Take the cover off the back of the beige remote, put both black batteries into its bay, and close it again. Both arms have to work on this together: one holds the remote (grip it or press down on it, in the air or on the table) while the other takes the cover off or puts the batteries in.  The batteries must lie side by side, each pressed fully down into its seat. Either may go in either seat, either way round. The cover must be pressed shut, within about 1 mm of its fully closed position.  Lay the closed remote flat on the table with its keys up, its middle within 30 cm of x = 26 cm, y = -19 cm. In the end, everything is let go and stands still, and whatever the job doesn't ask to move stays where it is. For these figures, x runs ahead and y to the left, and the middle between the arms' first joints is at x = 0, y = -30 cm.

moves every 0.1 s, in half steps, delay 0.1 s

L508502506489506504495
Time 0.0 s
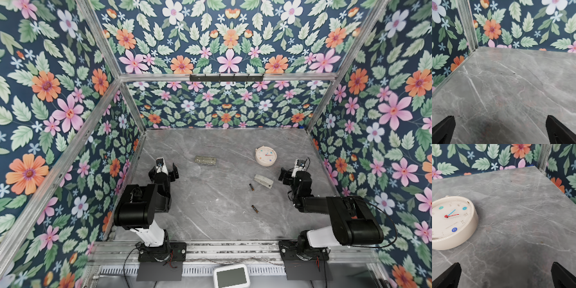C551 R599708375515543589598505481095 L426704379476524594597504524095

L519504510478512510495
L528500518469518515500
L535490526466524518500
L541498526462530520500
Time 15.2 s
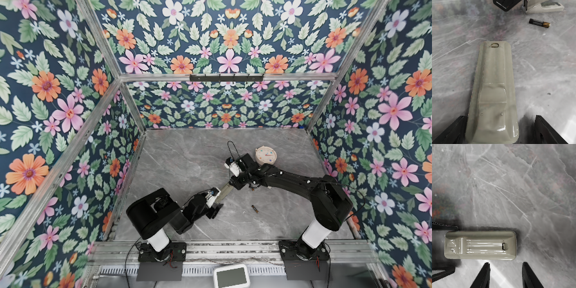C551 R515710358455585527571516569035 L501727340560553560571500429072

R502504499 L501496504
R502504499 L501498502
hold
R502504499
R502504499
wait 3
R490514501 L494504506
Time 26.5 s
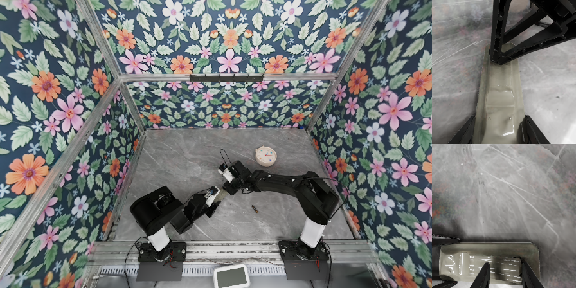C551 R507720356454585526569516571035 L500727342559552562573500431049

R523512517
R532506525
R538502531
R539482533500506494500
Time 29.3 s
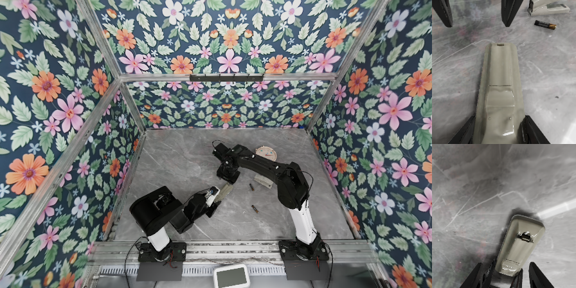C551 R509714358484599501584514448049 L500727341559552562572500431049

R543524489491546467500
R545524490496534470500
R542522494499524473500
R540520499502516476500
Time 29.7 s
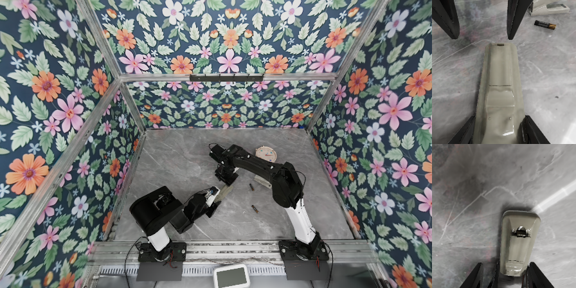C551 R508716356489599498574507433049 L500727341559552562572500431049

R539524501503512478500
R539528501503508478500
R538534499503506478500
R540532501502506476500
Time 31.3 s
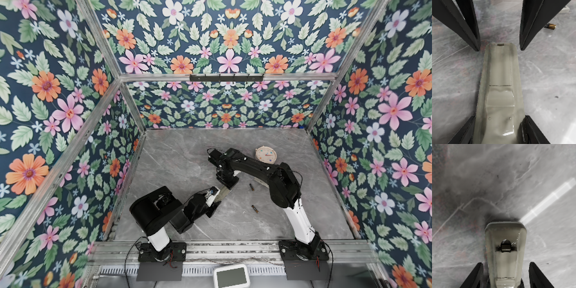C551 R512720355500600498571499430049 L500727341559552562572500431049

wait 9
R499508498
R501518496501502502500
R501522496
R497518499
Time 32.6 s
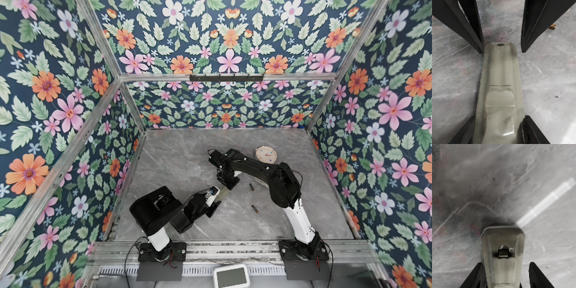C551 R514722354501600498571498430049 L500727341559552562572500431049

R491512505504502505500
R491512505504502505500
R493508505
R494504502
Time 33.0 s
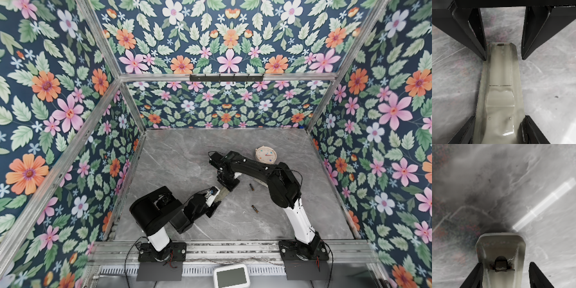C551 R514725354500600498571498429049 L500727341559552562572500431049

R494502502501502504463
R494502502501502504463
R501504496500502500479
R501504496500502500483
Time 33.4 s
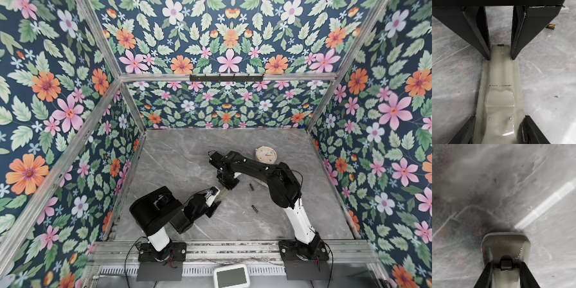C551 R513725355499600499571500429030 L500727341559552562572501430049

R501504497500502500483
R501504497500502500483
R502498499502502495490
R503492503506502492490
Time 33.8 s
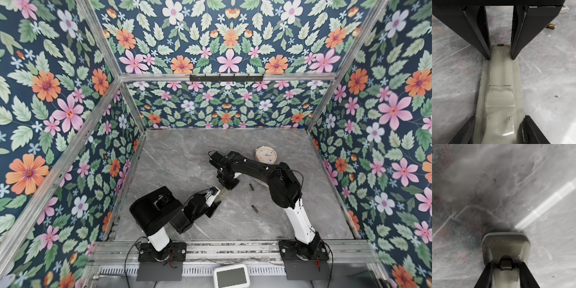C551 R513725355499600500571501429029 L500727341559552562572501430049

R507486508507502489490
R511482513509502488490
R517482519509502488490
R522482526509502490490
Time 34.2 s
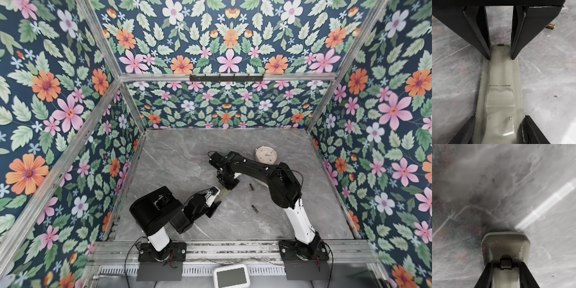C551 R513725354500600500570500429029 L500727341560552561572500430049

R525472529506500492490
R529462534506500494490
R539450544502500495490
R546442552502500499490
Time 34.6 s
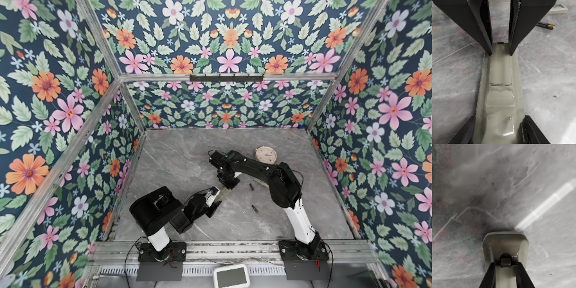C551 R515723356501600500569499428023 L500727341560552561572500430049

R552452558501494502490
R555466559501492502490
R550474552499490503490
R539482550499488504490
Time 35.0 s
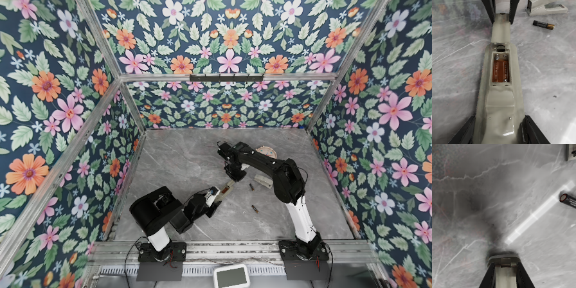C551 R524720365502600499566498425023 L500727341560552561572500430049

R527492541499488504490
R520500533499488504490
R514504529499488504490
R505508521501488504490
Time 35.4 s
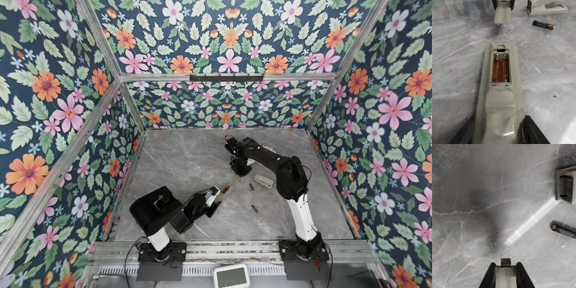C551 R531720370501600498567498425023 L500727341560552561572500430049

R497512516501490504490
R493516511501490504490
R494522506501492502490
R496522506500492500490
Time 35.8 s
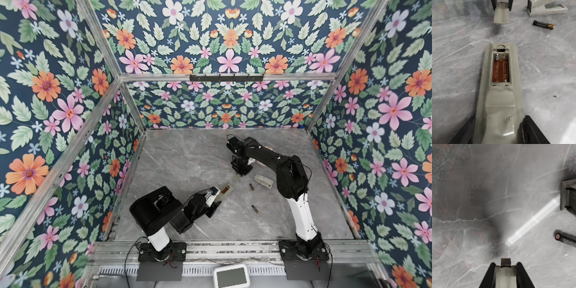C551 R531721372499600499568500426023 L500727341560552561572500430049

R496522506501494502490
R494516508501494502490
R496510506501494502490
R494504508501494502490
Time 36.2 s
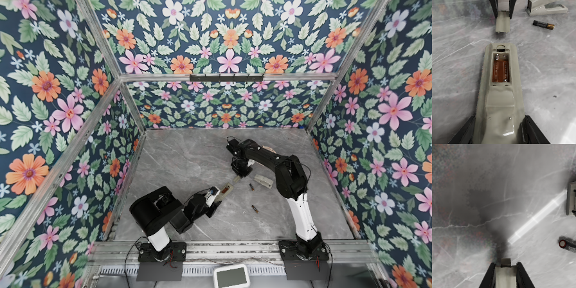C551 R531724372500600498568499426023 L500727341560552561572500430049

R496502508501494502490
R496502506500494500490
R496500506500492500490
R498500505501494502490
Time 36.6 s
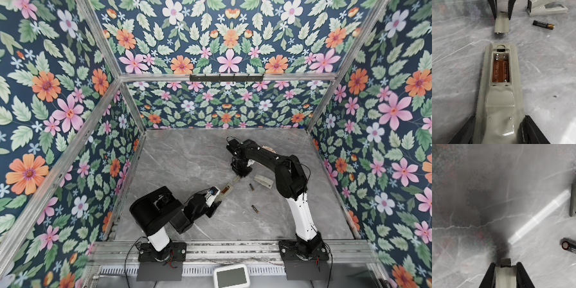C551 R531725372500600499568499427023 L500727341560552561572500430049

R496494506
R496492506
R496490508
R496492506
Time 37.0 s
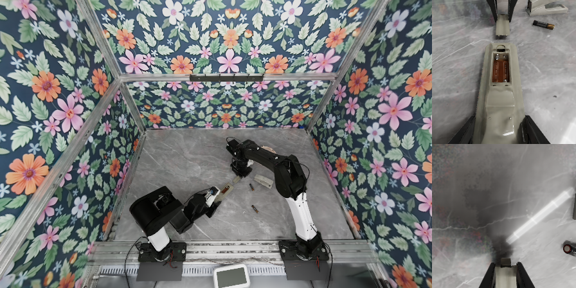C551 R531726372499600498570499429023 L500727341560552561572500430049

R498492505
R501496502
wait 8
R499508498
R499520498
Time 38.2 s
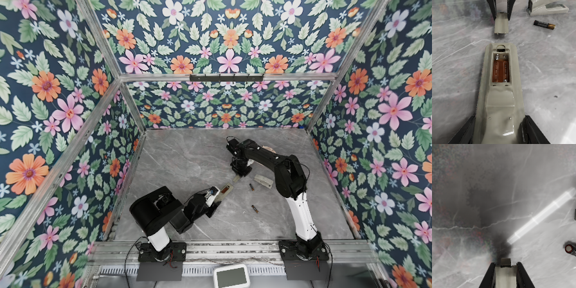C551 R531725373499600499570500429023 L500727341559552561572500430049

R499526498
R502530495
R502524495
R504520494
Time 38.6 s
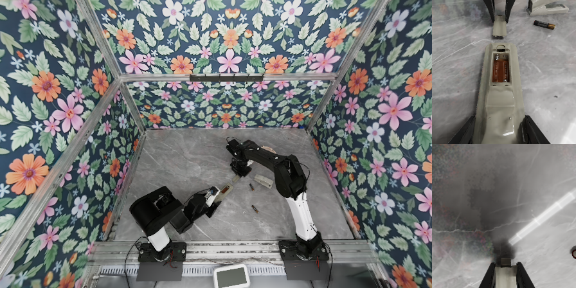C551 R530727373498600500570502429023 L500727341559552561572500430049

R504518492497500497524
R506518492494500496524
R505518490494500496516
R505518490494500496500
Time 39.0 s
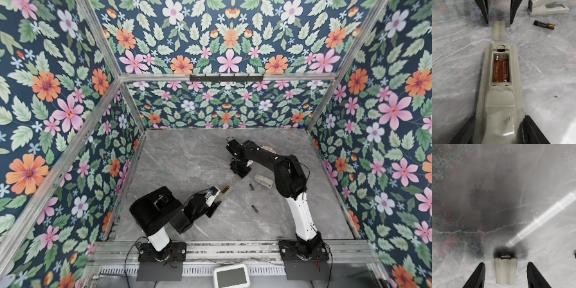C551 R530727374497600501570503429045 L500727341559552561572500430049

R505518490494500496500
R505518490494500496500
R506494492
R504468492
